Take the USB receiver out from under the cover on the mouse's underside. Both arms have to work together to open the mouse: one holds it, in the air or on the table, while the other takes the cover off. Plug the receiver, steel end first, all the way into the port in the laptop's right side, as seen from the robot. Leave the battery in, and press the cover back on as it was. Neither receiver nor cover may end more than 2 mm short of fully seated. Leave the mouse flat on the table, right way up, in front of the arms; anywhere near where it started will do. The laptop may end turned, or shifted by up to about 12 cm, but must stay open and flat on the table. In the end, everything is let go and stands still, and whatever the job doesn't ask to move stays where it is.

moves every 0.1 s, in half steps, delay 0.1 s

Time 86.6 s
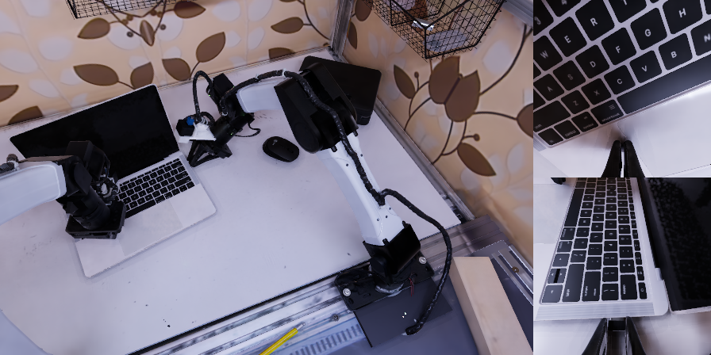C556 R449676380427557463454499589012 L412676330498600502600502504000

R500492483497494490490 L508518495
R500492483497496492490 L507518494
R503496482497496492490 L507520494
R503496482496498494490 L508520495
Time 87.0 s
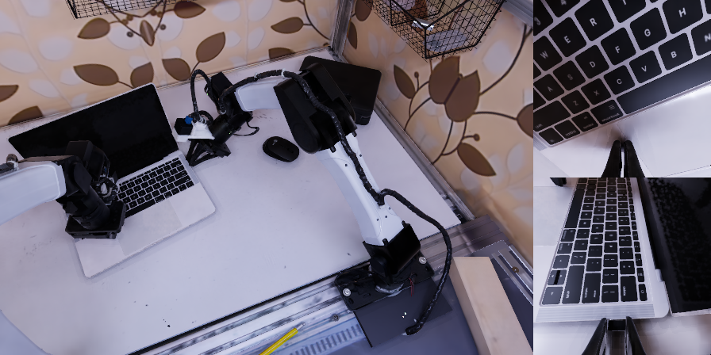C556 R449675380428558462453500588012 L411676330498600502600502504000

R503496482496498494490 L509520493
R502496484498498495490 L509520493
R503496482496498494490 L508520495
R503498482496498494490 L507520492
R503498482496498494490 L507520494
R503496482496498494490 L509520493
R503498482496498494490 L509520493
R503498482496498494490 L509520493
R503498482496498494490 L507520494
R502498488496498494490 L508520495
R500498494496498494490 L508520495
R500498494496498494520 L509520493
R501498492498498495520 L508520495
R505498491498500495516 L509520493
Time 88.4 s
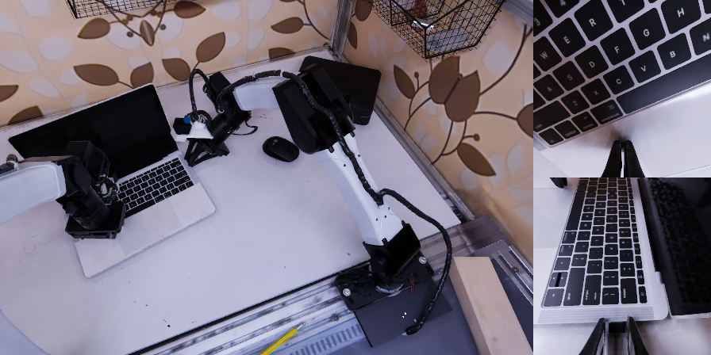C556 R446673378428556459450500587023 L411676330498600502600502504000

R531524520502510484500 L509518493
R549536551507518477500 L509518493
R556540565510522474500 L507518492
R564534568510520474500 L507498492
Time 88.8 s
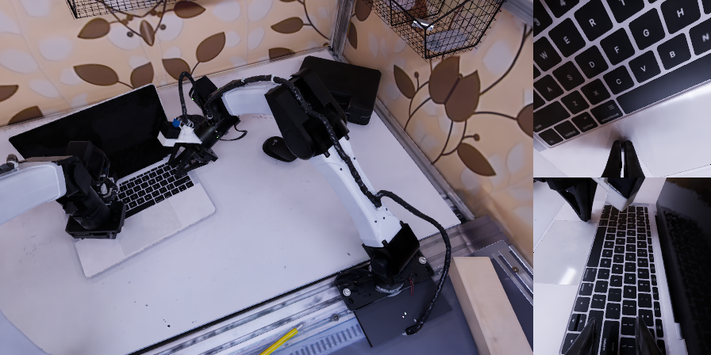C556 R442670371428549452445501583031 L411676330498600502600502504000

R565526559511516476500 L509476493
R560504545512510479500 L509456493
R555480536514506482500 L508436497
R552446537515504482500 L507420498
